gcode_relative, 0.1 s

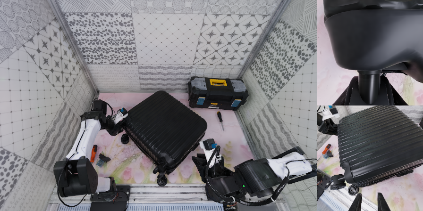R 87 -105 302, 67 45 -59, 45 -88 -16, 22. L 310 282 160, 32 -29 -90, -72 -70 -3, 45. Camera -106 62 887, 62 -1 -78, -1 -100 1

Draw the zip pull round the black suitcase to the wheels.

T1 G91 G1 X0.0 Y0.0 Z0.0 A0.0 B0.0 C0.0 S20.6
T2 G91 G1 X-5.5 Y-0.5 Z0.0 A-0.1 B-0.1 C1.5 S0.0
